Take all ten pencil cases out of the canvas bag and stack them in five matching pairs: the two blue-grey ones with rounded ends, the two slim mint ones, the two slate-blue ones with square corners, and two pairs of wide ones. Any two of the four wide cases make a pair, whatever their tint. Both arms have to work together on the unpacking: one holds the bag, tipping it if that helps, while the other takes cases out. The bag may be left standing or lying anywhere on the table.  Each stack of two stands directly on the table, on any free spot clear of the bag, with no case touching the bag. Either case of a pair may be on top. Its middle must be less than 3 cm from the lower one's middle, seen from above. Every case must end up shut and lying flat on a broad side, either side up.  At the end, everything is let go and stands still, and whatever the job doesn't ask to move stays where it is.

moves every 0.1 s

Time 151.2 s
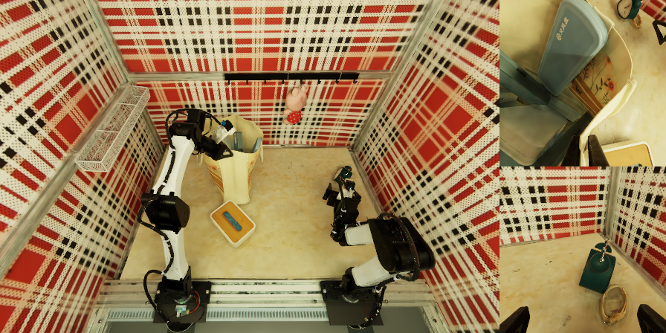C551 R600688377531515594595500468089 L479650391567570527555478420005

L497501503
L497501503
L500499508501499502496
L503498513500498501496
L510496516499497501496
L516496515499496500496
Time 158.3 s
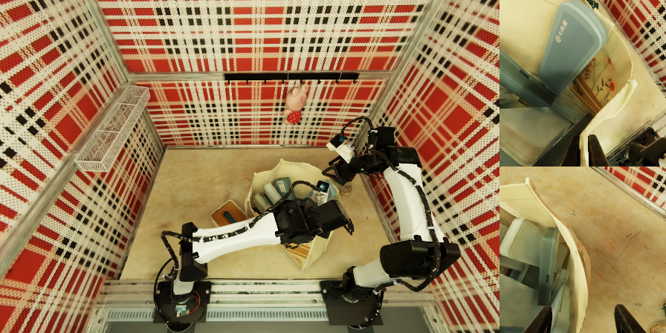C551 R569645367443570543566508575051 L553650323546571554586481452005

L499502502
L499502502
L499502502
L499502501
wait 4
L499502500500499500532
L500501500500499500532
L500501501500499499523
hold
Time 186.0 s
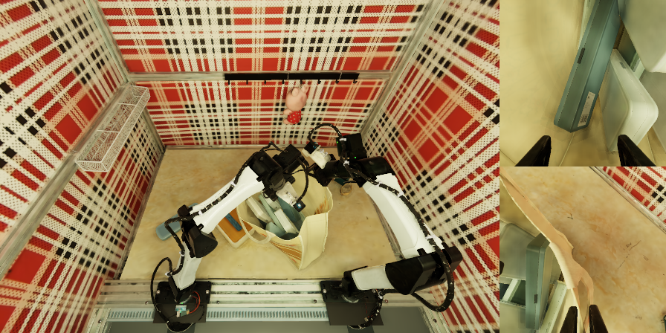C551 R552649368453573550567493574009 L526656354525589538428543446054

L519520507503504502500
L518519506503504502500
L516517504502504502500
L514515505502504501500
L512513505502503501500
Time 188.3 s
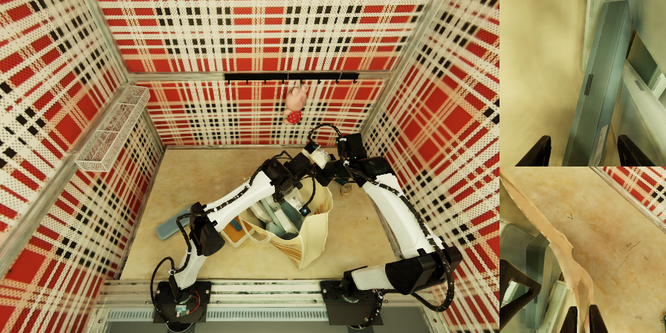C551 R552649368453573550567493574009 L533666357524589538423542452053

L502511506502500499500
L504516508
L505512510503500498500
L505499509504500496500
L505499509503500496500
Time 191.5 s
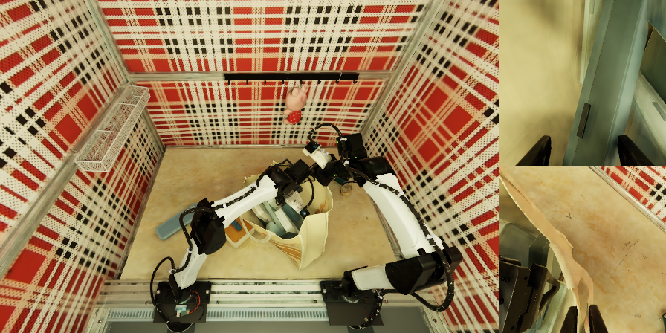C551 R553649368453573550568493573009 L537678361525588540422543454053

hold
L500499501500500499460
L500498501500500499460
R498500499 L504496502501499497460
R498500499 L505496502500499496460
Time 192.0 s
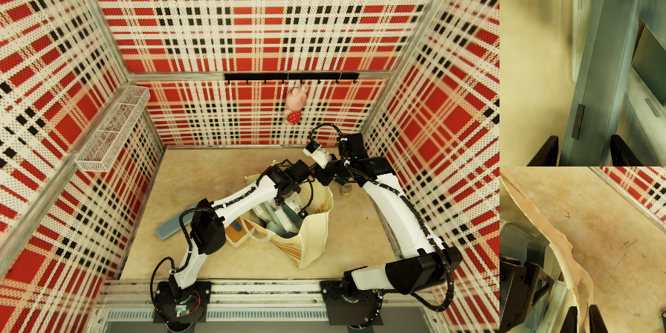C551 R554649368454573551568493573009 L535678361523589540421540455041

R498500499 L505496502500499496460
R498500499 L506496501500498496490
R498500499 L506487496500498493490
R498500499 L506478490500499490490
R498500499 L507469485500499487490
R498500499 L507461480500498485490
L507448476500498483490
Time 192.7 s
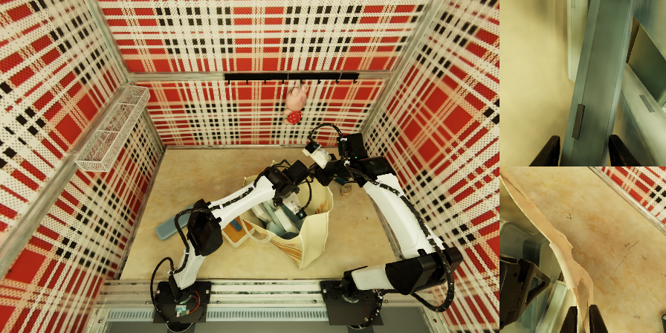C551 R553649368453572550567492574009 L533677360522589540420540455038

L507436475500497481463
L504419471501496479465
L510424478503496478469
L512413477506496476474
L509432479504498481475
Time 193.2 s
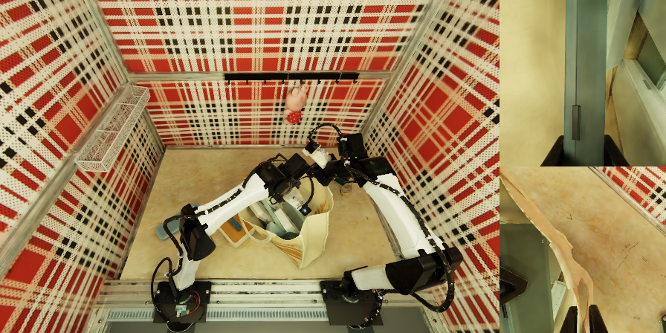C551 R553649368453572550567492574009 L534659356533583545429553453026

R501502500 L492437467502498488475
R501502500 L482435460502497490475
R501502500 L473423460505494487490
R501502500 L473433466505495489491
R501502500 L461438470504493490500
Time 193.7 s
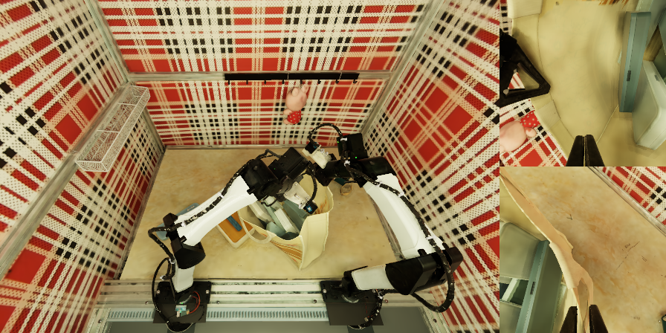C551 R553649368453572550567492574009 L532638348544573552441567455000

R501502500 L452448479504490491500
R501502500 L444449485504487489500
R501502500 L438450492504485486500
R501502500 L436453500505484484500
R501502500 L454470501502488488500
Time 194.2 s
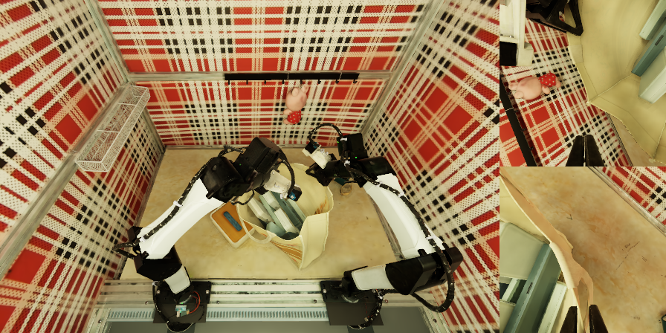C551 R553649368453572550567492574009 L514620349545560566462580453000

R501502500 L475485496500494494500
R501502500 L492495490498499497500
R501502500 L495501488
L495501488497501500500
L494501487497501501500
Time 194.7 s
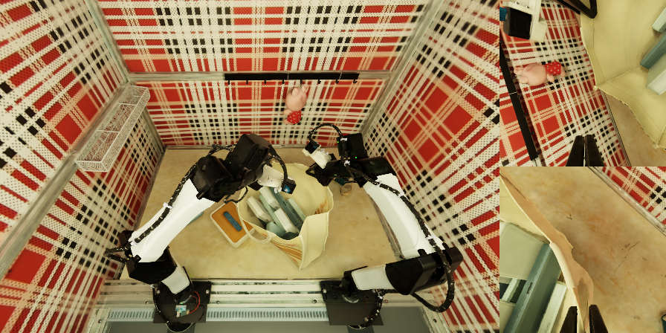C551 R553649368453572550567492574009 L511618351544557569467582453000

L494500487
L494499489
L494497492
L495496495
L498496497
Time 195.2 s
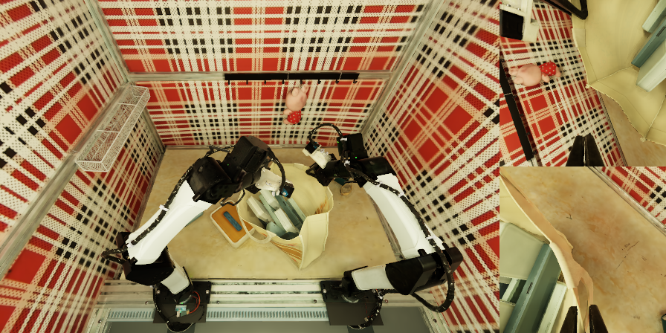C551 R553649368453572550567492574009 L509618348544560567466580451000

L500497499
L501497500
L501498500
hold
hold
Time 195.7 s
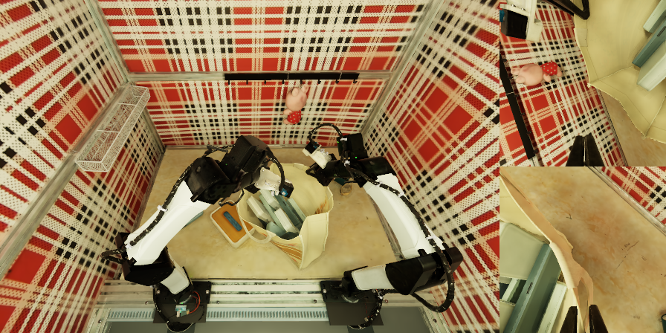C551 R553649368453572550567492574009 L509617348544559567466581451000

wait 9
L505512497496506502540
L509524494491512504540
L512536491487517506540
L514545490484519508518
L514550488483521508511
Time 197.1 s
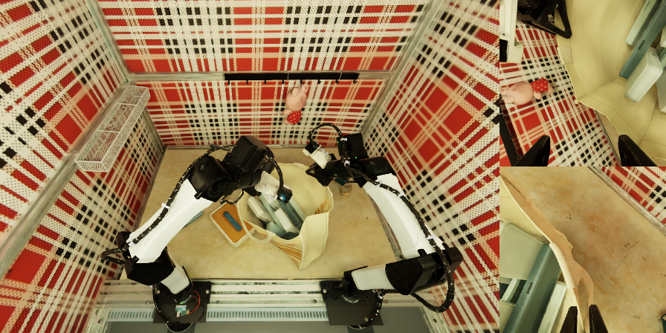C551 R553649368453572550567492574009 L512624345551566555457575449056

L516553486482522508500
L516556485481523509500
L516554485481524508500
L515555484481524508500
L513556482480524507500
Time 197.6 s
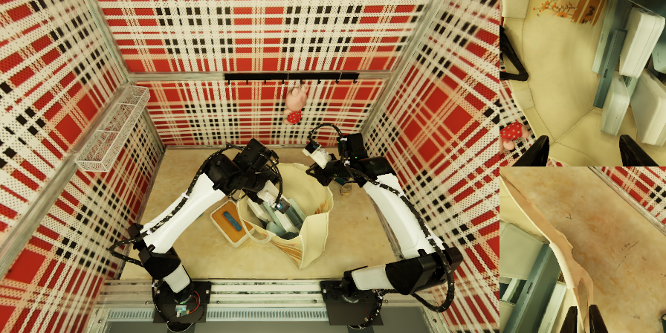C551 R553649368453572550567492574009 L518640342555579528439561449057

L511553481481523507500
L509548482482521506500
L506541483484518505500
L502530486488513504500
L500527487489511503500
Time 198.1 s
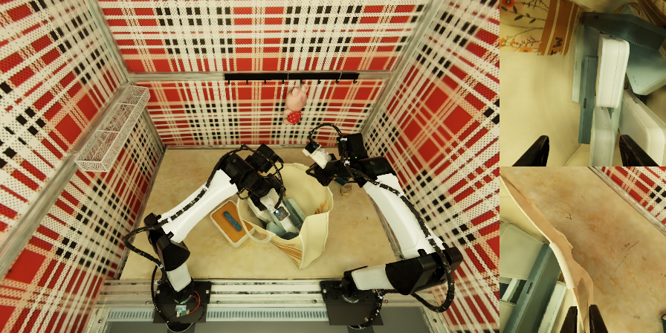C551 R553649368453572550567492574009 L521652338555584506426551456057

L499525489489509503500
L499527490489508504500
L499527491489507504500
L498526490489507504500
L497524490489507504500
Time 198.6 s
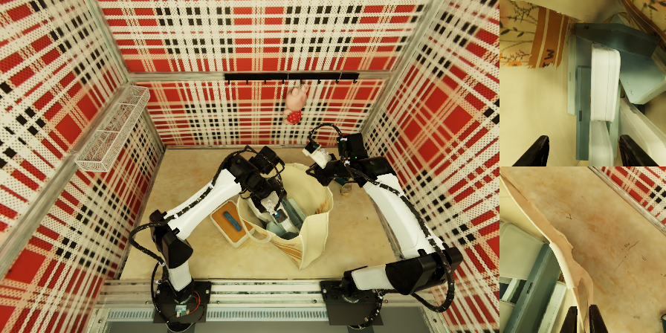C551 R553649368453572550567492574009 L523657337554584497423549459057

L496524490489506504500
L496524490489506504500
L496521491490505504500
L495518492491503504500
L495516493492502504500
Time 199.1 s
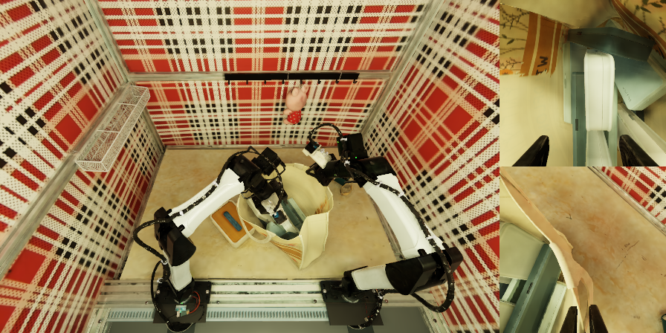C551 R553649368453572550567492574009 L524660336553584493421547461057

L494514493493502503500
L494513493493502503500
L494513493493502503500
L495511495494501503500
L497508496495501502500
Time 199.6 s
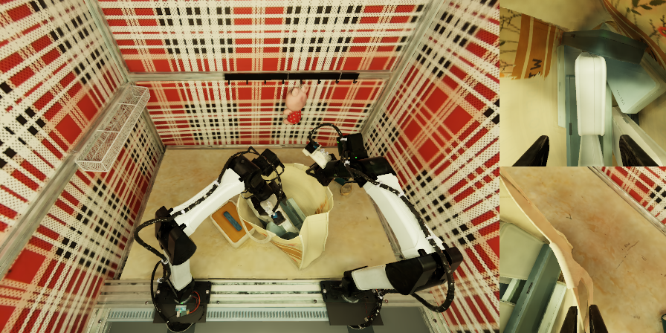C551 R553649368453572550567492574009 L523662335552585488419544460057

L498505497497500502500
L499502498
hold
hold
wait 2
L503505501503498501500
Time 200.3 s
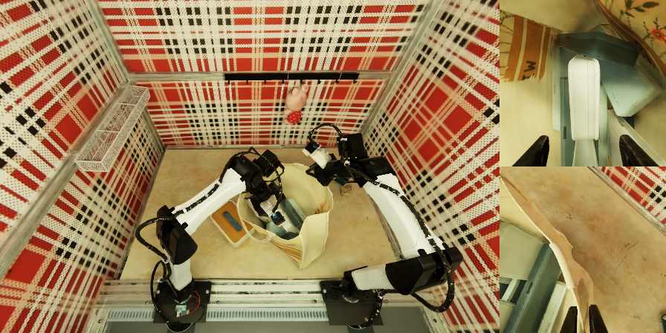C551 R553649368453572551567492574009 L522663334550585486419541459057

L505511502507496502500
L508515503508495502500
L511511505509495500500
L512502507510496497500
L510498509509497496500
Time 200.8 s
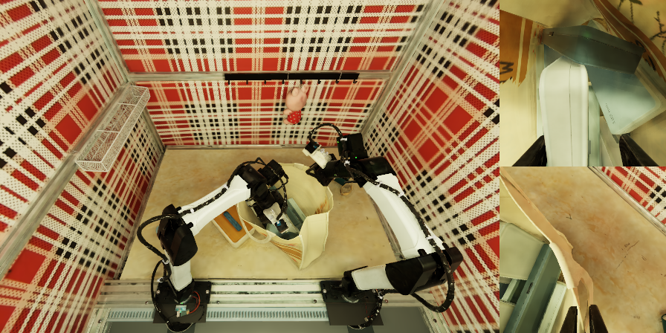C551 R553649368453572551567492574009 L524673333546588488417537457057

L509496508508497496500
L507493507507498497500
L507494505507498497500
L507495505506498497500
L507498504506498498500
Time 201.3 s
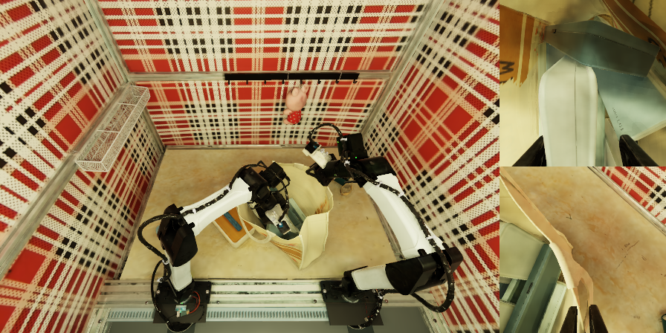C551 R553649368453572551567492574009 L526675333547587489418539457057

L507498504506498498500
L506497505506498498500
L505495506506498498500
L503493507506498498500
L503493507506499498500
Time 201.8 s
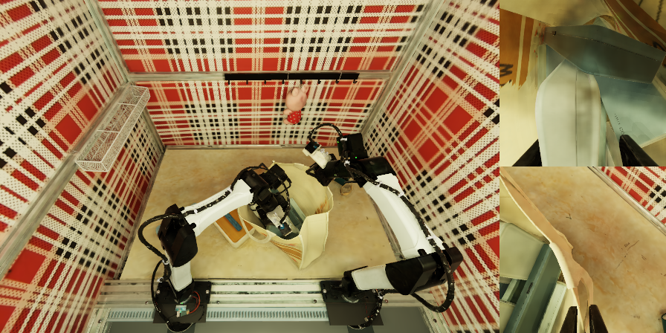C551 R553649368453572551567492574009 L527676333548587490419539457057

L503493507506499498500
L503493507506499498500
L502493506505499498500
L501493505504499499500
L500495503
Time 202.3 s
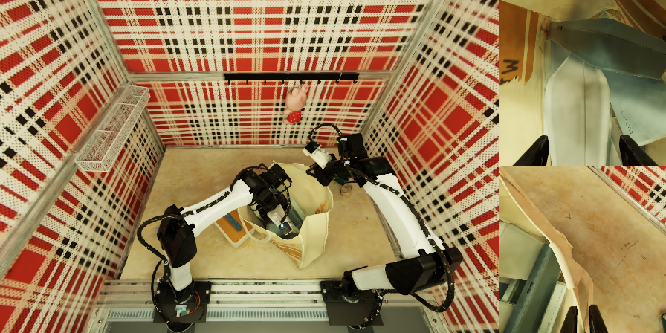C551 R553649368453573551568492573009 L527675334549587494419542458057

L500497501
L500497500
L500497499
L500497499
L500497499
L500497499
L500498499
L500498499
L500498499
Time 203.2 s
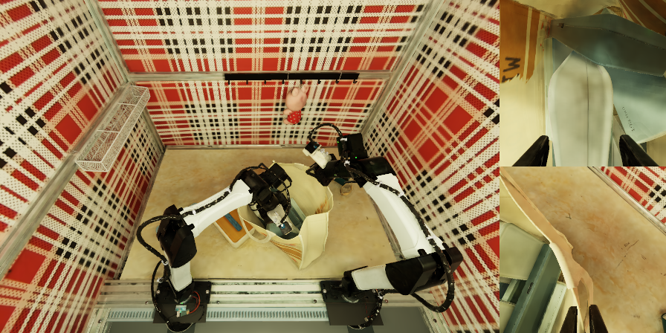C551 R553649368453573551568492573009 L528675335549587495419542459057

hold
hold
hold
hold
hold
L500500499500500499460
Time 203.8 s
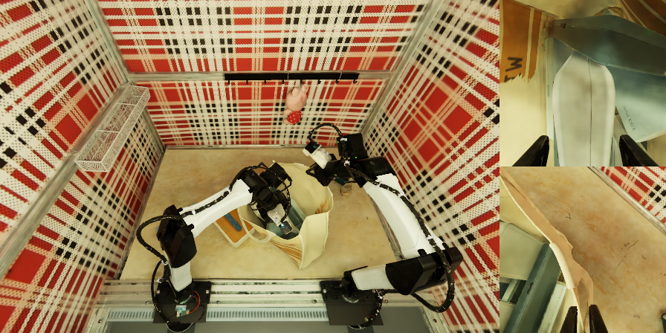C551 R553649368453573551568492573009 L528674335549587495420543459048

L500500499500500499460
L500501499500500500462
L500501499499500500473
L500501499499500500473
L500501499499500500473
L493493502
L487484505
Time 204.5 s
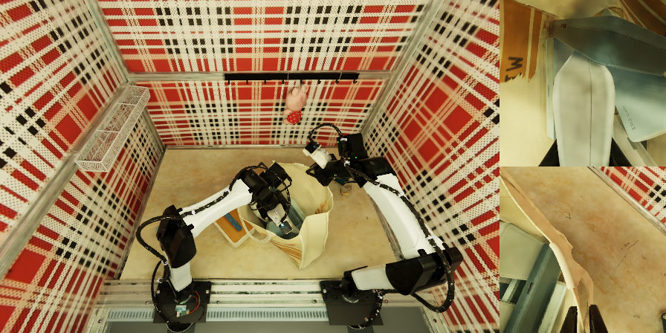C551 R553649368453572551568492573009 L527674335549587495420543458029

L482476507
L477469508
L475464504501500499490
L475461497501501498490
L474451487502499495490
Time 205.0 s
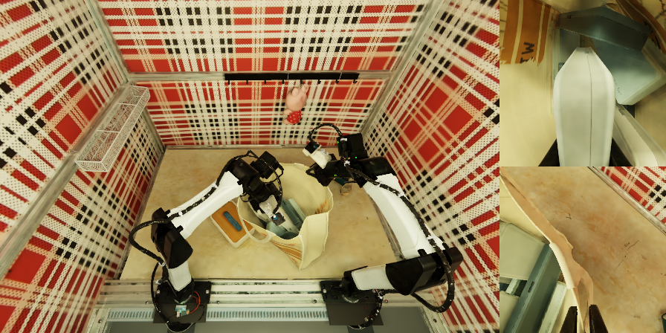C551 R553649368453572551567492573009 L520662337549587497421544457029

L472443481502497493490
L471436477504494490490
L472432478505492487490
L471433481506490485490
L470435485507489484490
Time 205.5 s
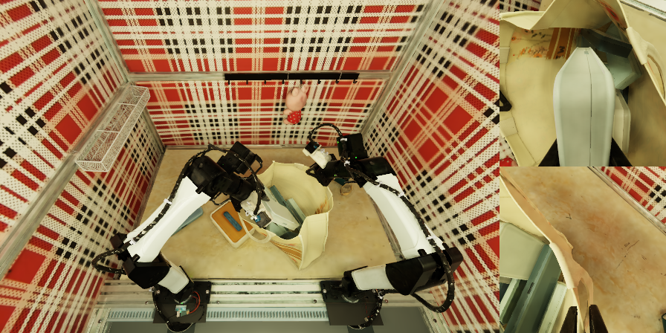C551 R553649368453572551567492573009 L507637328562578510432559456029

L468439489508488483490
L468440491509487483490
L467444495510486482490
L468445499512486482490
L480464504508490487490
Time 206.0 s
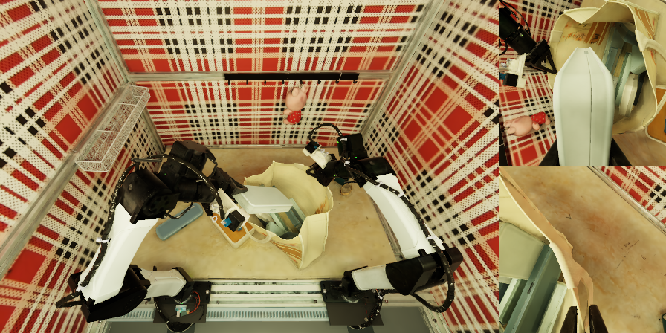C551 R553649368453572551567492573009 L491615323573561531454577456029

L495478508505495492490
L506489511502498495490
L509494514501499497490
L508494513502499497490
L508493512503499497490
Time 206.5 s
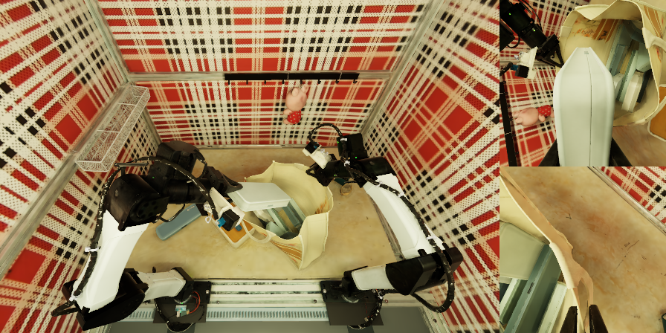C551 R553649368453572551567492573009 L490612323574558534458579455029

L507493510503500497490
L505494507502500498490
L502495503
L501497501
hold
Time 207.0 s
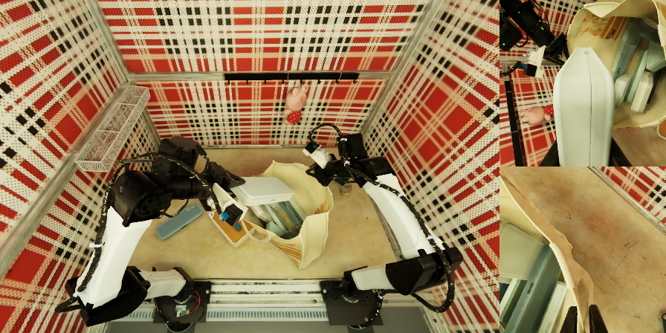C551 R553649368453572551567492573009 L492611325575556535460581457029

hold
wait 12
L487488505504494496490
L475475511508488492490
L465471518511483490490
L464470520512482489490
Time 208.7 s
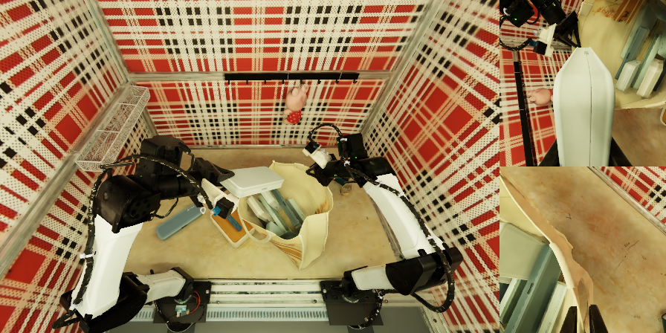C551 R553649368453572551567492573009 L483606329572549549471585457029

L476478516509487491490
L481493523506488494490
L481504531503487496490
L476509537502485497490
L475511535503486498490
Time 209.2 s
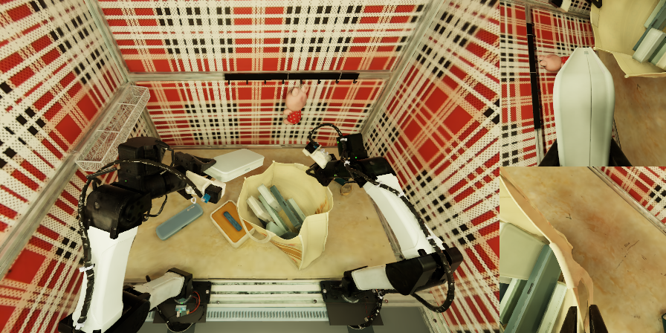C551 R553649368453572551567492573009 L472606339562543565484589457029

L477513532503487498490
L477516530503488499490
L484509523504491499490
L484512523503492500490
L482515523503491501490
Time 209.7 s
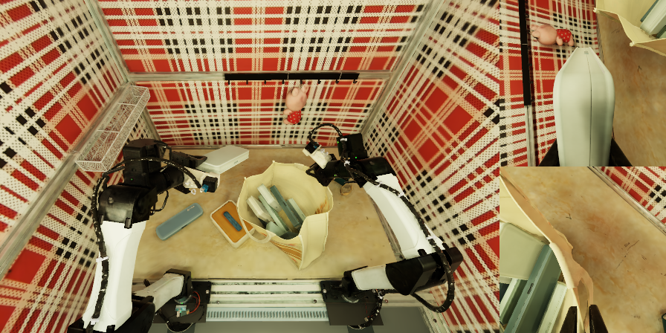C551 R553649368453572551567492573009 L464614348552544573490588454029

L476523526502489502490
L481518521502492502490
L480518522502491503490
L478518523503491503490
L474525526502489504490
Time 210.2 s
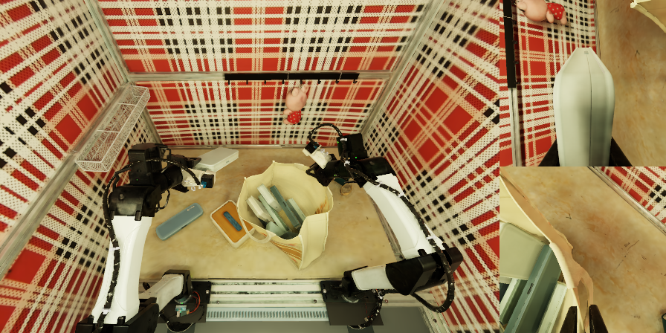C551 R553649368453572551567492573009 L456624356544547576495586450029

L478520522502491504490
L478519522502491504490
L476520523503490505490
L471528527501489505490
L476524522501491505490
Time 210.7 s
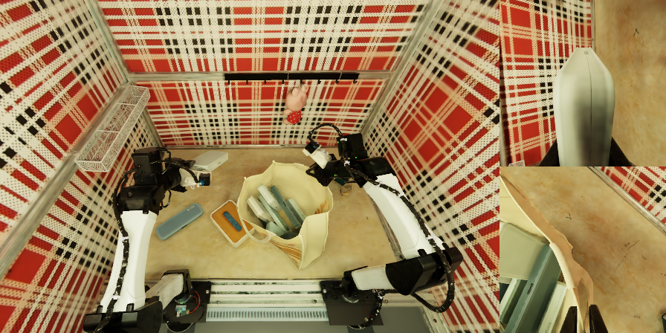C551 R553649368453572551567492573009 L449634362534551579498585447029

L475523523501491505490
L475524524502490505490
L471529526501489505490
L475524522501490504490
L474523522501490505490
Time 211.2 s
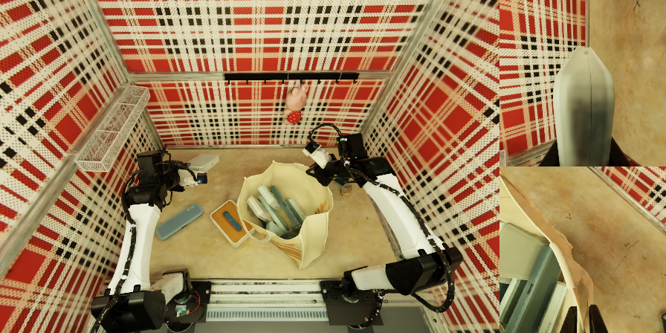C551 R553649368453572551567492573009 L441645369525554580501583444029

L473523523502490505490
L469529525501489505490
L474526520501491504490
L473525520501490505490
L473523521502490505490
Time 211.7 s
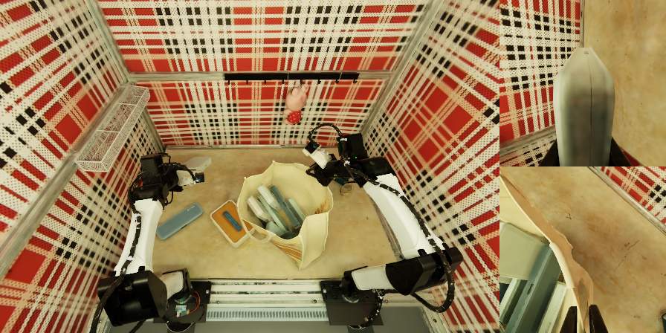C551 R553649368453572551567492573009 L433655375516556581504582443029

L468528524501489505490
L473525519501490504490
L472525518501490504490
L472524518502490505490
L467528521502489505490
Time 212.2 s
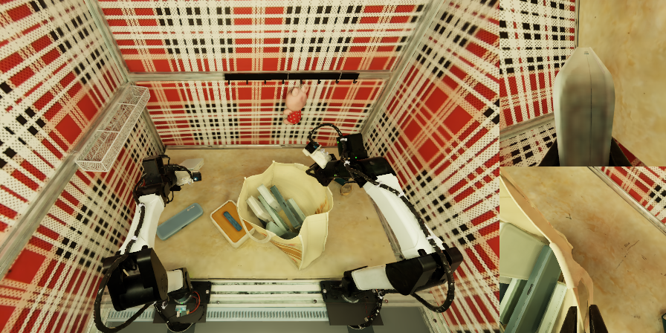C551 R553649368453572551567492573009 L425666382507558581507581442029

L472525517501490504490
L471524516501490504490
L469522517502490504490
L465525518502489504490
L470524514501490503490
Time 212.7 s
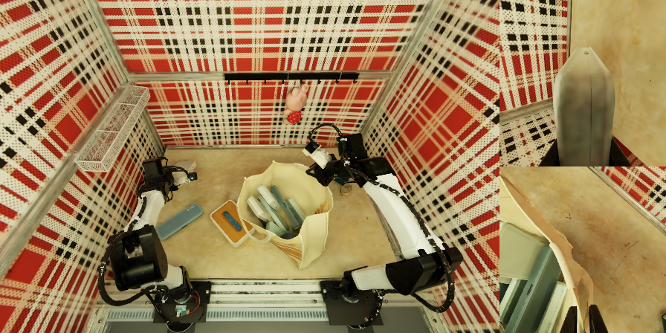C551 R553649368453572551567492573009 L415677388498560580511580441029

L472519512501492503490
L475513510501493503490
L475511510501493503490
L477509509501494503490
L480505509502495503490
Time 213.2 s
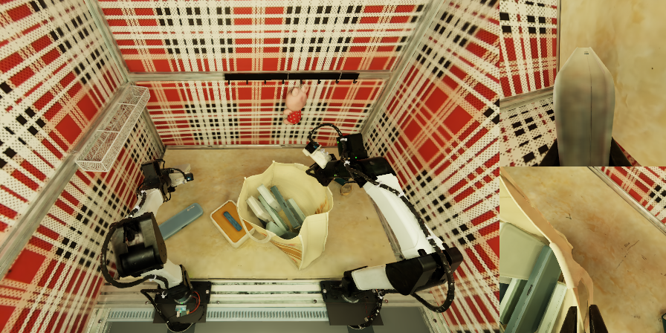C551 R553649368453572551567492573009 L408684390493562578514578439029

L482500509503495503490
L484498509503496503490
L485497509503496503490
L484498509503496503490
L484498509503496503490
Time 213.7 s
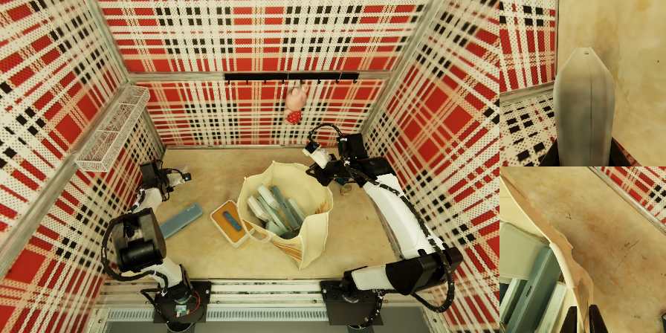C551 R553649368453572551567492573009 L405686392491562578515578440029

L486498508502497503490
L489496507502497503490
L491494506503498503490
L492494505503498503490
L492495505502498503490
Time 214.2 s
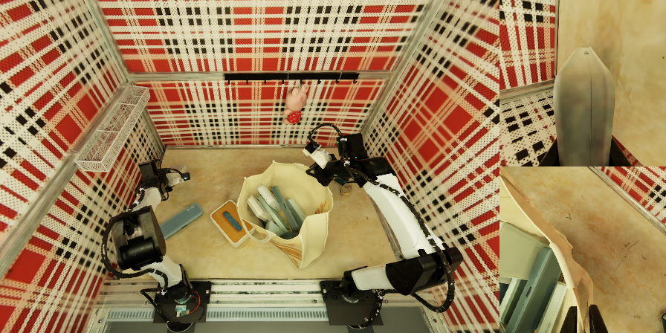C551 R553649368453572551567492573009 L403687392490561578516579440029

L493495505502498503490
L494496504502498503490
L495497503501498503490
L497499502
hold
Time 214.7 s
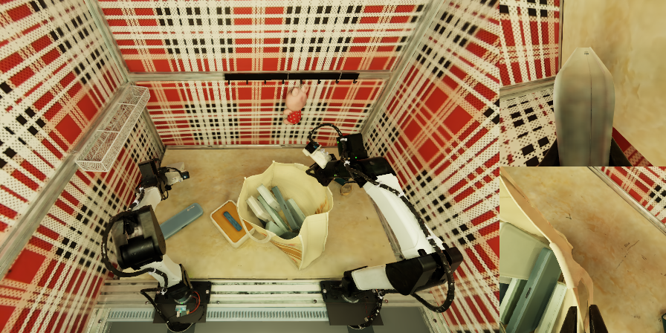C551 R553649368453572551567492573009 L401685394487560579515580442029

hold
hold
hold
hold
hold
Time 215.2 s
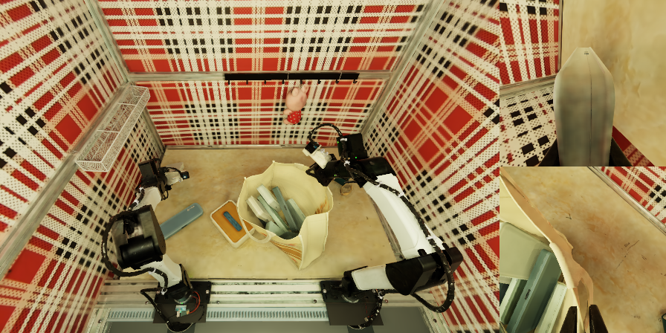C551 R553649368453572551567492573009 L401686394486560579515580442029

hold
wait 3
L500505499
L499511499
L500514499
L501517498
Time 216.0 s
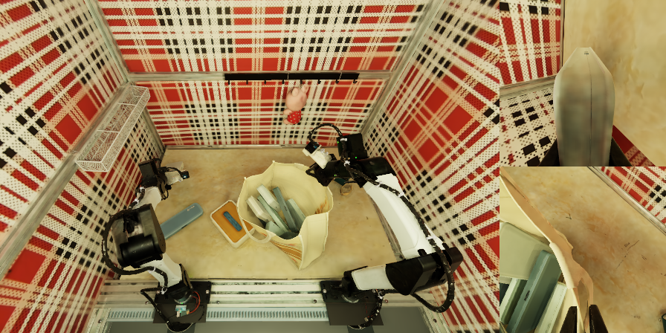C551 R553649368453572551567492573009 L401686395486559580514581443029

L502516496499501499540
L503514495499501499540
L505526489499501499539
L507541482497501498509
L508553478496501498500
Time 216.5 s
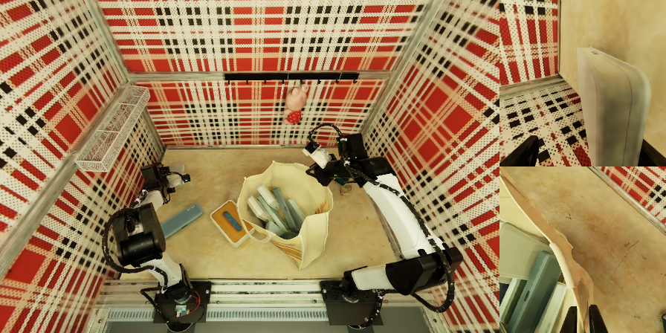C551 R553649368453572551567492573009 L402692393486558580514581444073

L506553480497501498500
L504545484
L503538485
L506523479
L509514472
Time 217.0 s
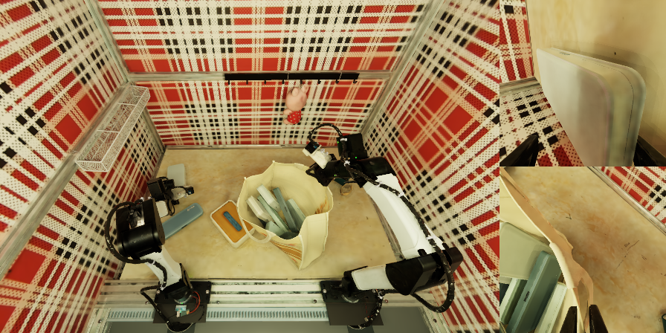C551 R553649368453572551567492573009 L403707386486560579515580441074

L510488468
L510461468
L522448473500497493500
L537458473495494486500
L550477472488490477500
